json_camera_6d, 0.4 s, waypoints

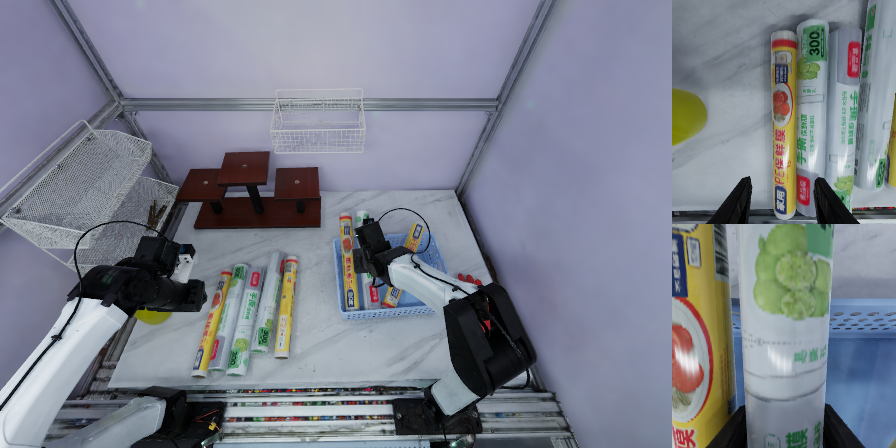R 95 104 825, -5 6 100, 100 -7 6, 46. L -346 181 660, -1 35 94, 100 0 1, 47. Camera 793, 0 -63 -78
{"right": {"position": [0.095, 0.104, 0.825], "rotation": [-0.072, -0.996, 0.054, 0.996, -0.069, 0.056], "gripper": 0.046}, "left": {"position": [-0.346, 0.181, 0.660], "rotation": [0.000, -0.937, 0.350, 1.000, 0.002, 0.005], "gripper": 0.047}}

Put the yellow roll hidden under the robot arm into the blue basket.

{"right": {"position": [0.095, 0.098, 0.813], "rotation": [-0.078, -0.995, 0.055, 0.995, -0.074, 0.060], "gripper": 0.061}, "left": {"position": [-0.346, 0.181, 0.660], "rotation": [0.000, -0.937, 0.350, 1.000, 0.002, 0.005], "gripper": 0.046}}
